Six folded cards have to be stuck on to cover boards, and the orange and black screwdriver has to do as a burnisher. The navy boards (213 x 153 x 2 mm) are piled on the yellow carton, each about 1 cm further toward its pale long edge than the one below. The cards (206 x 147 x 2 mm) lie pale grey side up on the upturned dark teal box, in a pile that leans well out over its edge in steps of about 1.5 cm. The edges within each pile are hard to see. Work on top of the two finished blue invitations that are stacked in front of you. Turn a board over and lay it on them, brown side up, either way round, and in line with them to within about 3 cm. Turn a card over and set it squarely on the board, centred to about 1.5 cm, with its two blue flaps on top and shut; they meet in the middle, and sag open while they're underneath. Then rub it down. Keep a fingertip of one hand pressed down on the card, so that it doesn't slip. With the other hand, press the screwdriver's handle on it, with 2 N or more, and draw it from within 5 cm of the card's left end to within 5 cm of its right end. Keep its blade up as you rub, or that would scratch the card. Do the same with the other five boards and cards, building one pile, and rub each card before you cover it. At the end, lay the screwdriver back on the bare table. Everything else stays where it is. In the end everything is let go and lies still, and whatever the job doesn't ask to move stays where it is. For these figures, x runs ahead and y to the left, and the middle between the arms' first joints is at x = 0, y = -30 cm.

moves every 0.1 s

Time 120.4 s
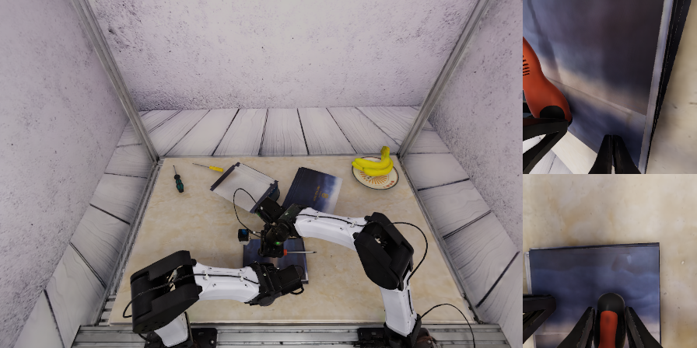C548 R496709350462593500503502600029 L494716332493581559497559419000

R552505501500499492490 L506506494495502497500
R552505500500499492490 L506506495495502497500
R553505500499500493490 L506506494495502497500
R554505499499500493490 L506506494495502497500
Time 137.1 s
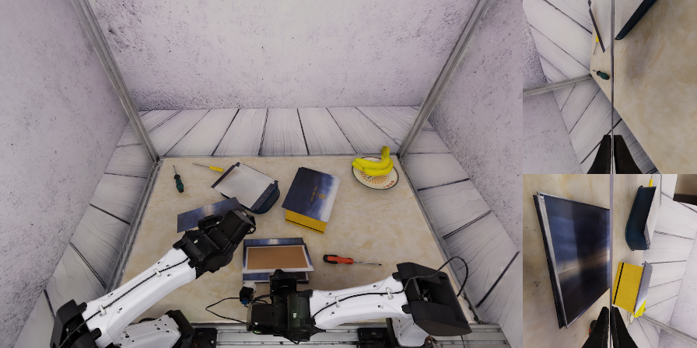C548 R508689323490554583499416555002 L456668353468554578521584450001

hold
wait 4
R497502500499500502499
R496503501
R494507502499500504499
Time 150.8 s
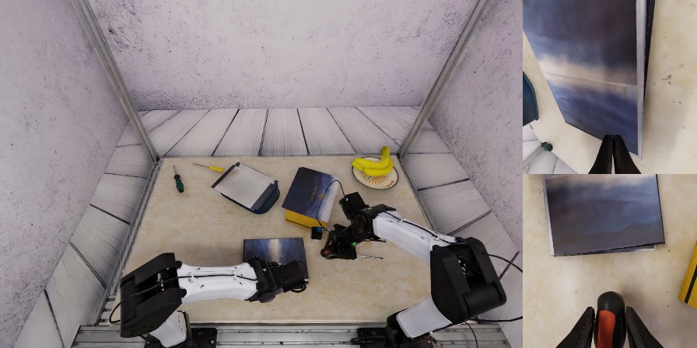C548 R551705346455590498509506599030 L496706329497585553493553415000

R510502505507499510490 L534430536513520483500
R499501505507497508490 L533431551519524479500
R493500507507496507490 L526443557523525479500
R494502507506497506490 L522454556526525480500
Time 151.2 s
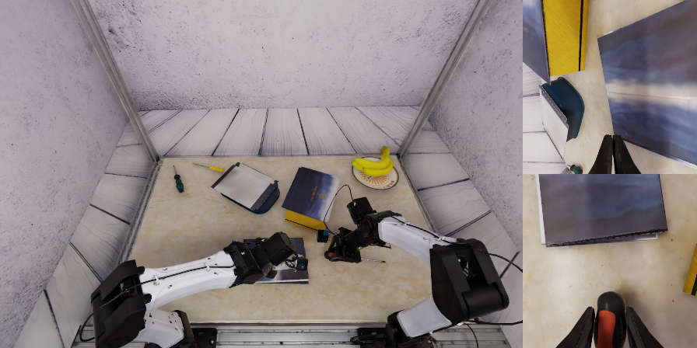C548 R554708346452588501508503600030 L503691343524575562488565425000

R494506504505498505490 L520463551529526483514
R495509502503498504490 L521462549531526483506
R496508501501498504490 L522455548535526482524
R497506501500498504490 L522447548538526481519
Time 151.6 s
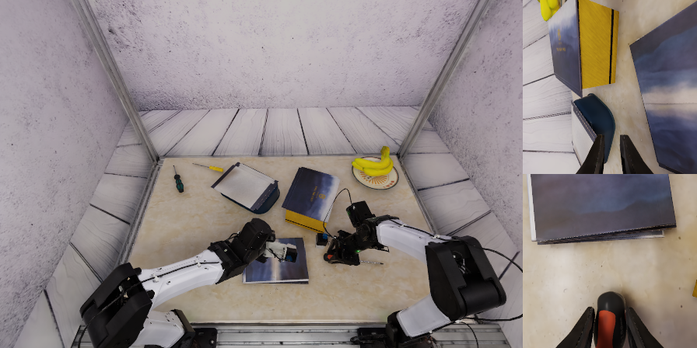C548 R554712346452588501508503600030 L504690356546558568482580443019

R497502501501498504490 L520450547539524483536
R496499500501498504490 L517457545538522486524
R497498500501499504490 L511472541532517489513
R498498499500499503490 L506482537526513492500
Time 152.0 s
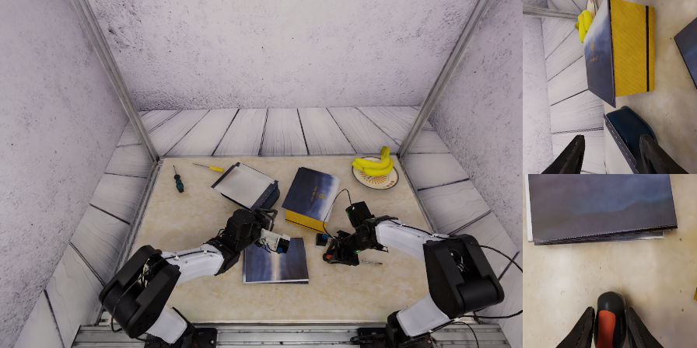C548 R553713346451587502507502600030 L506688370562537569482593467049

R498498499500499503490 L503487529519508494500
R498498499 L501490522513505496500
R498498499 L502484515510503496500
R499498499 L502481511509501496500
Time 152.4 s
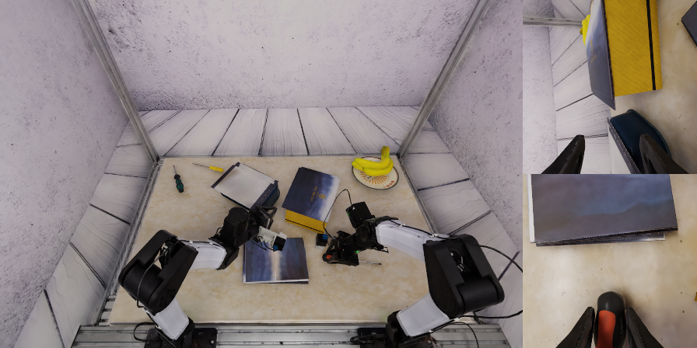C548 R553713346450586501507502600030 L506691375567531568481595475049

L501479510508500496500
L501481509507499496500
L500483509505499497500
L499485509505498497500
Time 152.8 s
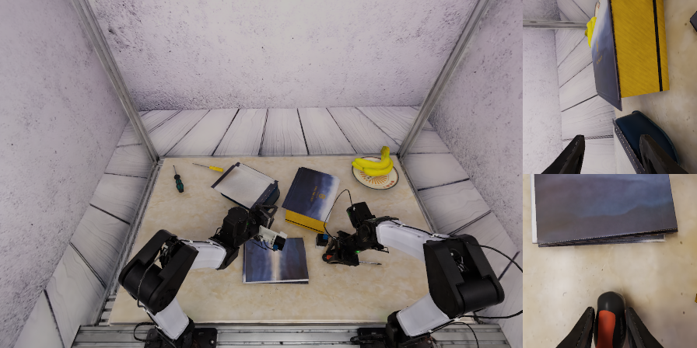C548 R553713346449586501506502600030 L506690375568528568482596478049

L499487509504498498500
L500488507504499498500
L500491506502499499500
L500496503
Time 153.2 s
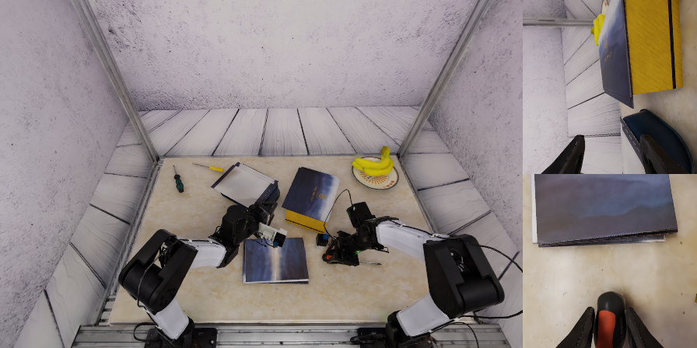C548 R553713346449586501506502600030 L506686377568525569484597481049

hold
hold
hold
hold
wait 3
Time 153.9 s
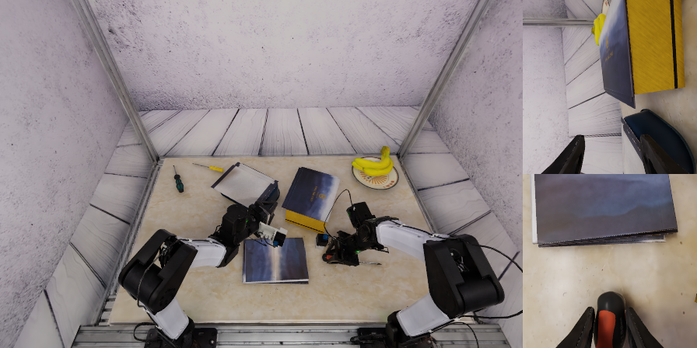C548 R553713346449586501506502600030 L506686377568525569484597481049

hold
hold
hold
hold
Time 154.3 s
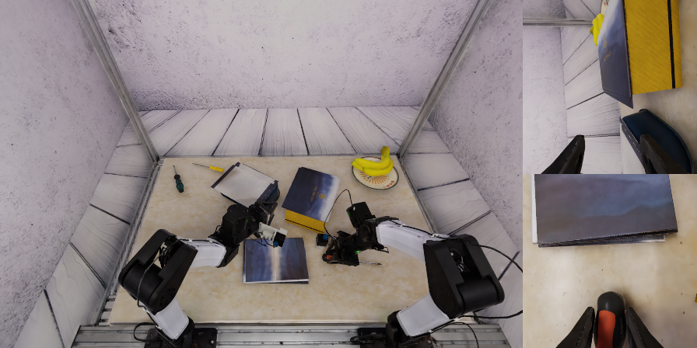C548 R553713346449586501506502600030 L506687377568526569484597480049

hold
R500500502501500500514 L502489503506500495500
R500500502 L504480506511500491500
R500501500500500500525 L506481508516500487500
R500502498499499500514 L507488508518500485500
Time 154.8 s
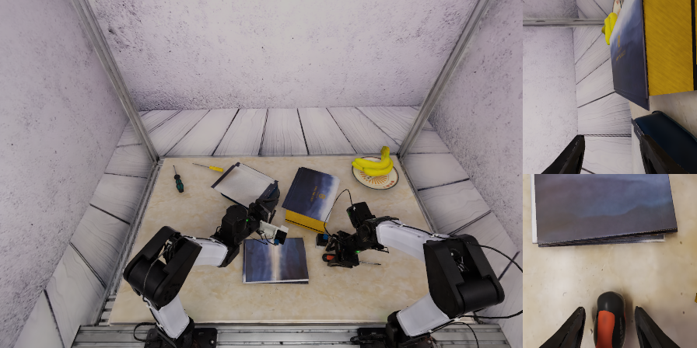C548 R553713346449586501506502600051 L508684379569515571490599490049

R504499491496499499508 L508512507513500487500
R507495483492498499500 L507529505508500490500
R509477486489506502500 L508535506503500493500
R509459491488514506500 L509531507501500496500
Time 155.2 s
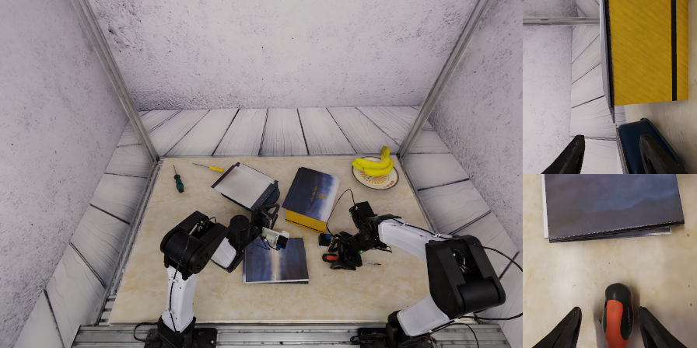C548 R555710344449586498509508599055 L510698382569510572494599492049

R510446503485529513500 L514510511502500495500
R511444509480542518500 L516497513503500495500
R514452509473549522500 L516493513503500496500
R514458507469551524500 L515498512501500497500
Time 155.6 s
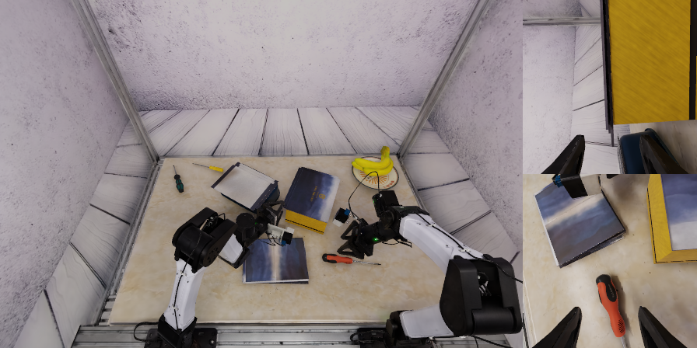C548 R562694349437577510545525586055 L514697387570505572497600496049

R514464507472545523500 L512503509
R513467508477539521500 L510508507498500499500
R509475507485527515500 L507510503
R506482505491517510500 L505511501497500500500
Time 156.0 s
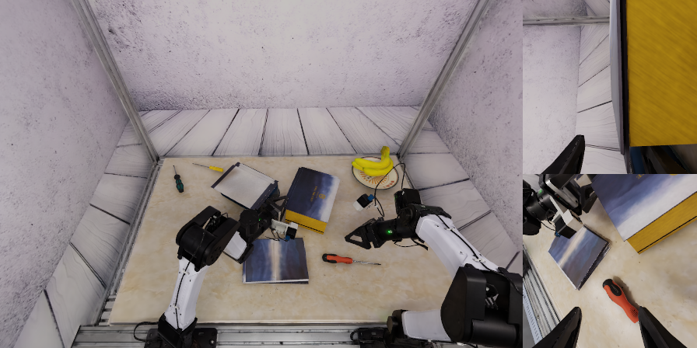C548 R568686351430568522566550557055 L517695390570502572499600499049

R502489502495509506500 L502511498497500500500
R500493501497504504500 L502511498497500500500
R499495501499502503500 L501510498497500500500
R498495501 L501510498497500500500
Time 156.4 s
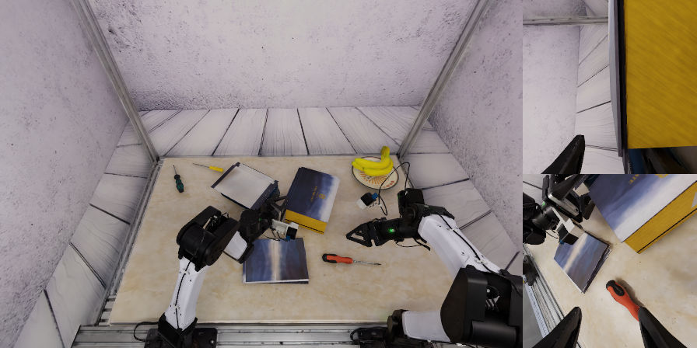C548 R569685351429566523567554551055 L518695390570502572499600498049

R499496501 L501510498497500500500
R499497501 L501509498
R499497501 L501506498
R499497501 L500502499
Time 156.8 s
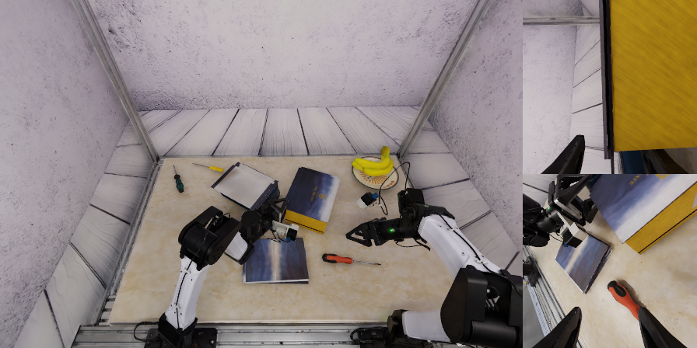C548 R569685351428566523566555551055 L518698390570504572498600496049

R500498501
hold
hold
hold
hold
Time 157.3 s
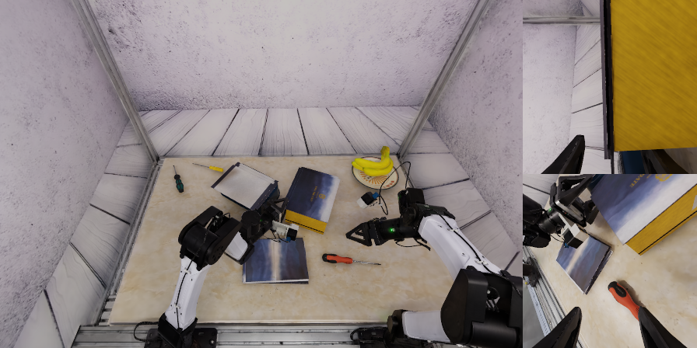C548 R569684351428565523566555551055 L518698390569504572499600496049

L500500499500500500460
L500500499500500500460
L500500499500500500468
L500501499500500500489
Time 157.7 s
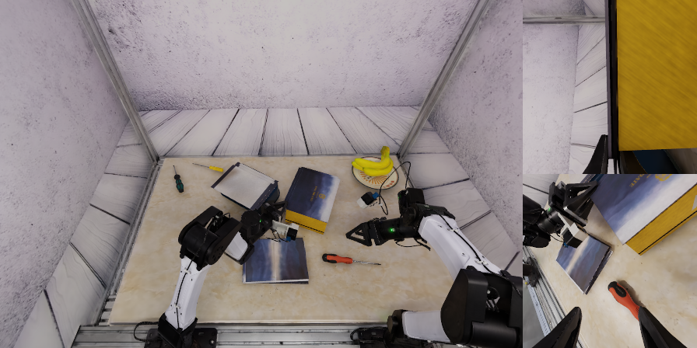C548 R569684351428565523566555551055 L518697390569503572500600497006

L500503499499500501494
L500504499499501501495
L500504499499501501495
L500503499
L499503500
L498501497500499501495
L496500494
L494500489
L493500484
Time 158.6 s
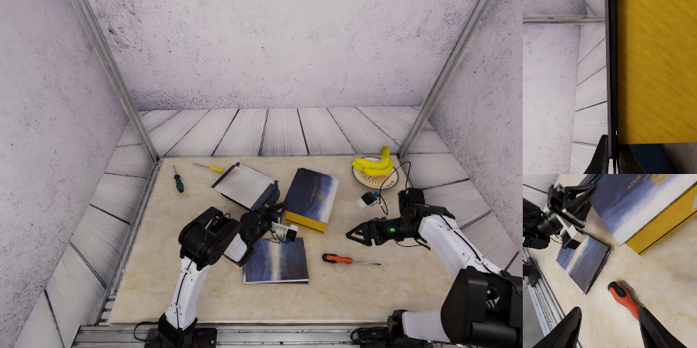C548 R569684351428565523566555551055 L517697389569501572500600498005

L493501481
L494502480
L502504482498502502496
L508504483497503502496
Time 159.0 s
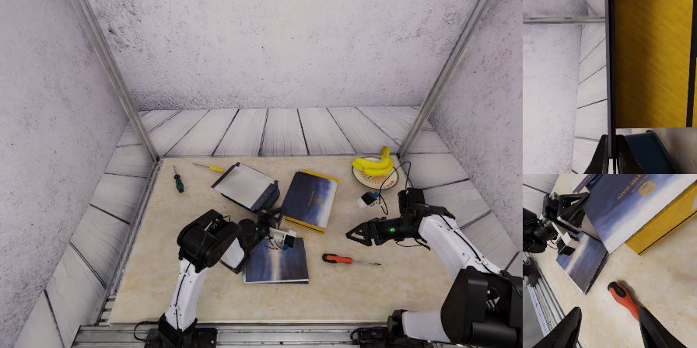C548 R569684351428565523566555551055 L515697383568501573501600498005

L516504484497505503496
L522504482497507503496
L525504481498508503496
L525504482498508502496
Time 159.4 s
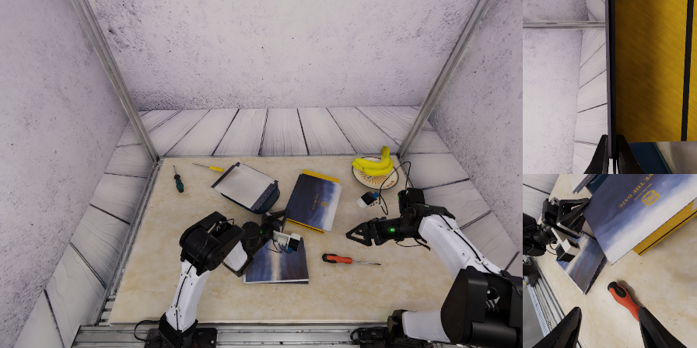C548 R569684351428565523566555551055 L519697380569501572501600498005

L520504486498507502496
L516504490498507502496
L511503493498506502540
L509504494498505502540
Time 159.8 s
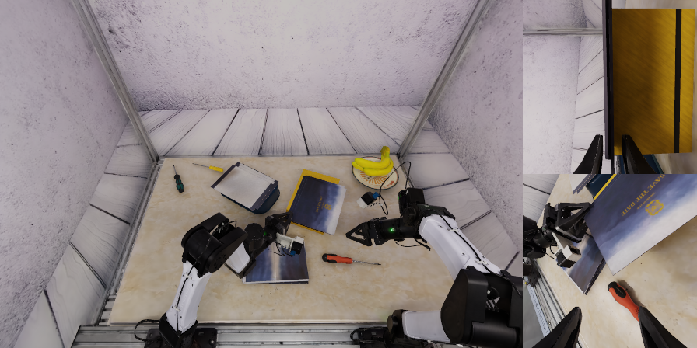C548 R569684351428565523566555551055 L522698378571504570499600495029

L508500495499504501533
L506494498502503499507
L504491500503502499500
L504490500503502498500
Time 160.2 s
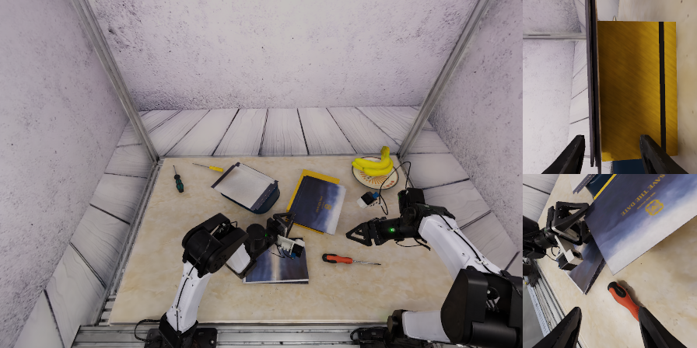C548 R569684351428565523566555551055 L523700376573507568497600493049

L503490501503501498500
L502490502503500498500
L501491502503500499500
L501492501
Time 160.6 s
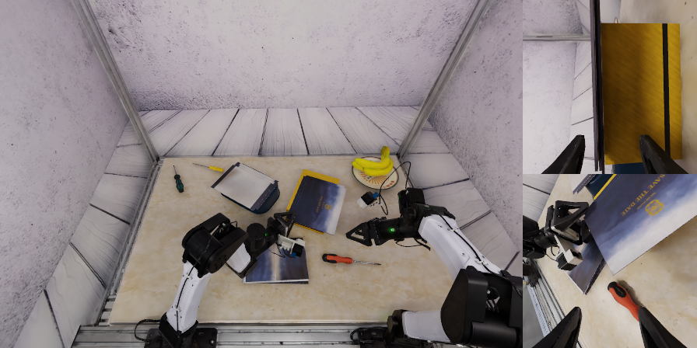C548 R569684351428565523566555551055 L524700377574506567497600494049

L500495500501500500500
L500497500
L494500494497500503500
L488504488494501505500
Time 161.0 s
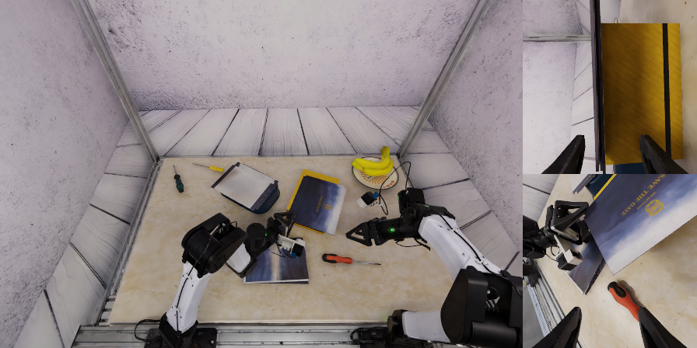C548 R569684351428565523566555551055 L523699376574507567497600494049

L477500479484500502500
L469499474476499497500
R499499501498501501500 L463489479464495482500
R499498502497503502500 L459482488456491470500
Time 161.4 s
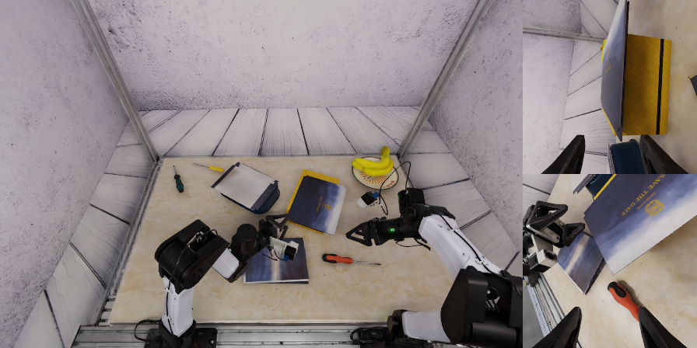C548 R569684352428565524566555551055 L515693369574512566505597476049

R500496506495506505500 L457486499450488460500
R501495509492509508500 L457491504447487455500
R502494513490512511500 L458505508444487453500
R503495516488513513500 L459511509443487451500
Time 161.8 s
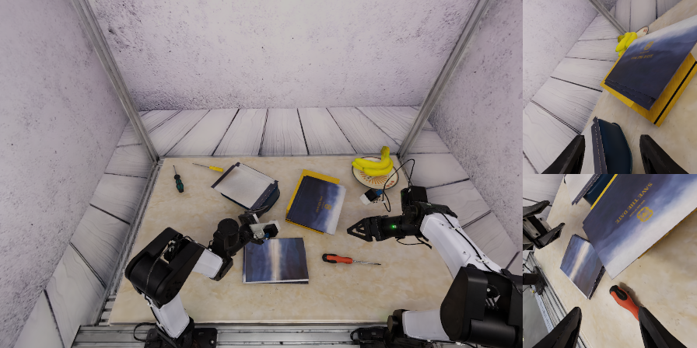C548 R570683354427563526567561543055 L502687372570511571547567443049

R504496517486514515500 L460514508443487450500
R505495519486514515500 L461514507443487449500
R505495519486514516500 L460511505444486448500
R504494519486514516500 L460509504444485447500
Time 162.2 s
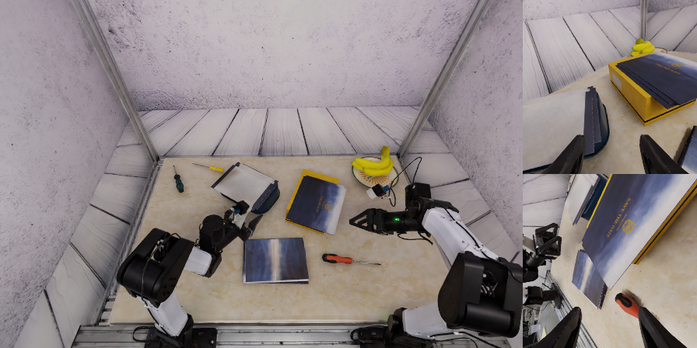C548 R572682359423557530564573525055 L489689376565515575575503434049

R504495518485514516500 L461508503445485447500
R505495519485514517500 L461509502446485446500
R506495519485514517500 L462511502447485446500
R507495520485513517500 L462512502447484445500
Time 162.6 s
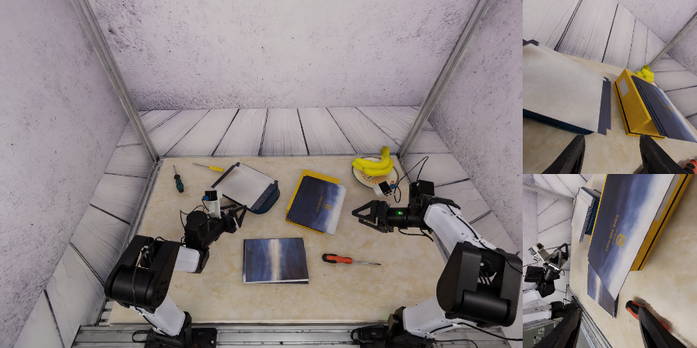C548 R575681364420550534555583507055 L476688379560518578569439461049

R507495520485512517500 L463512503449484446500
R507495520486512516500 L464510505451484447500
R506498517487510514500 L466506507459485454500
R506499514489509513500 L469502508467486460500
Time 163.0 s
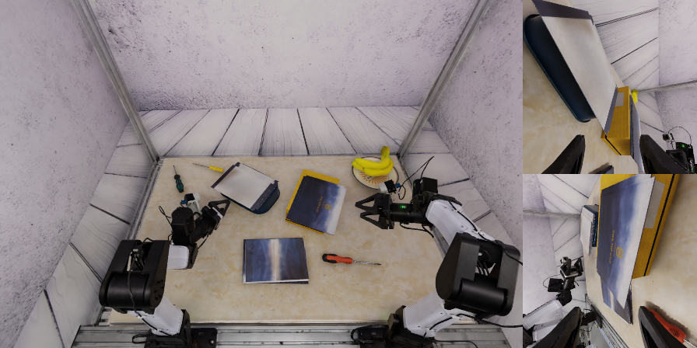C548 R577680369418544538544589491055 L464689382556523580533406505049

R505500512491506510500 L477499505478490472500
R503501509494504507500 L483498504486493482500
R501501506496502505500 L491498501492496490500
R500502503497501503500 L495498501495498494500
